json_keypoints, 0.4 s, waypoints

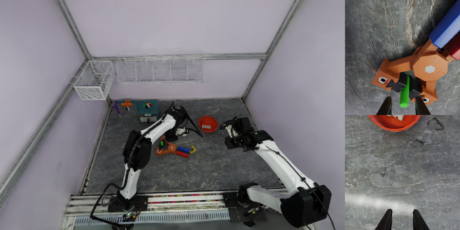R 262 -259 145, 40 7 -91, 18 -98 0, 23. L 328 85 93, 7 16 -99, -97 -21 -10, 29. Camera -106 77 873, 63 -2 -78, -3 -100 0
{"right": {"points": [214.8, -267.5, 255.2, 258.6, -237.5, 145.4, 266.4, -279.9, 145.4]}, "left": {"points": [320.0, 65.9, 211.4, 304.3, 79.7, 90.8, 351.6, 89.7, 95.6]}}

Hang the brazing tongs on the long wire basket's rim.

{"right": {"points": [214.8, -267.4, 255.4, 258.7, -237.3, 145.7, 266.5, -279.9, 145.6]}, "left": {"points": [296.6, 48.3, 230.6, 279.0, 65.8, 110.8, 325.5, 54.7, 111.9]}}
